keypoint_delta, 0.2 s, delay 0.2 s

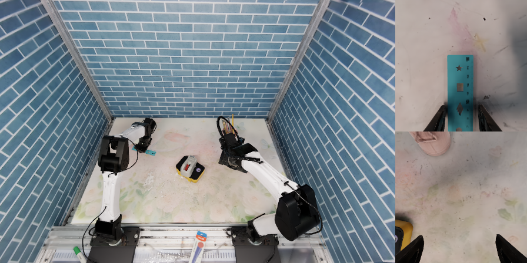R 191 747 432, 17 90 39, 92 -1 -38, 87. L -339 884 608, -36 93 13, 28 -3 96, 38. Camera 899, 1 76 65, 100 -1 0

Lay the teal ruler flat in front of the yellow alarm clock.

R500500500496500502504500499 L500507499499502489503500506
